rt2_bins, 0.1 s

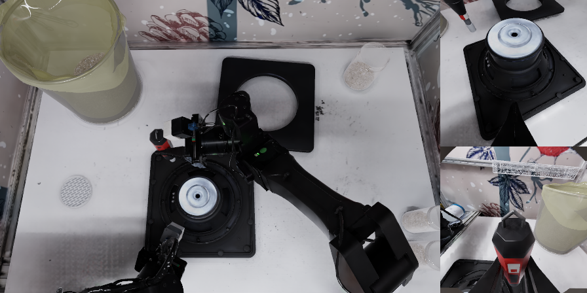R 359 133 212, -2 98 -18, 100 3 6, 32. L 162 115 76, 65 -30 -70, -43 -90 -1, 0. Camera 147 2 848, 31 1 -95, 0 -100 -1

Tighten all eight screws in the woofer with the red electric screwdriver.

0 128 128 128 128 128 128 255 128 128 128 128 128 128 255
